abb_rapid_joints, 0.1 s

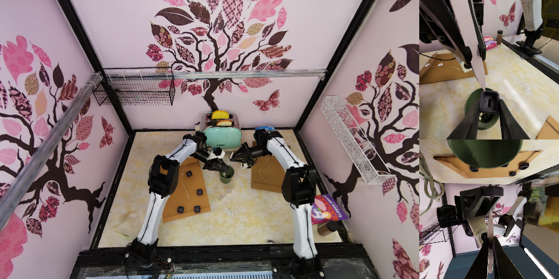R joints 15 137 124 -79 -78 88, 404 -30 204, -25 94 -22, -97 -25 1, 9. L joints -17 139 116 -67 69 89, 398 12 130, -28 -89 -37, -95 30 1, 30. Camera -85 39 907, 65 5 -76, 8 -100 0
T_ROB_R: MoveAbsJ [14.5,137.1,124.0,-79.4,-77.5,88.3], vmax, fine, tool0;
T_ROB_R: g_MoveTo 9.0;
T_ROB_L: MoveAbsJ [-17.3,139.1,116.4,-67.2,69.2,88.9], vmax, fine, tool0;
T_ROB_L: g_MoveTo 30.3;

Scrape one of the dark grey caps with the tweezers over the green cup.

T_ROB_R: MoveAbsJ [14.8,137.6,124.7,-80.2,-77.1,87.4], vmax, fine, tool0;
T_ROB_R: g_MoveTo 0.0;
T_ROB_L: MoveAbsJ [-17.3,139.1,116.8,-67.4,69.5,88.9], vmax, fine, tool0;
T_ROB_L: g_MoveTo 20.3;
